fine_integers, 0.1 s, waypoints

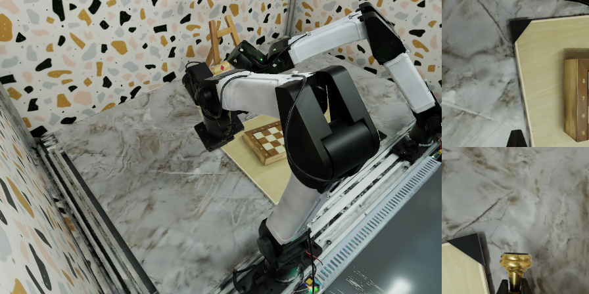R 430 106 52, 31 57 -77, 93 -36 11, 11. L 302 216 105, 31 -34 -89, -25 -93 27, 0. Camera -136 583 637, 55 -46 -70, -64 -77 0
42975,10581,5183,-21952,-15709,-8854,1116,30244,21612,10510,27699,-2823,5054,0

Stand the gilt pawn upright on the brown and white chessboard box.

32336,2530,11183,-19904,-23205,-7793,522,30217,21615,10512,27681,-2876,4873,0
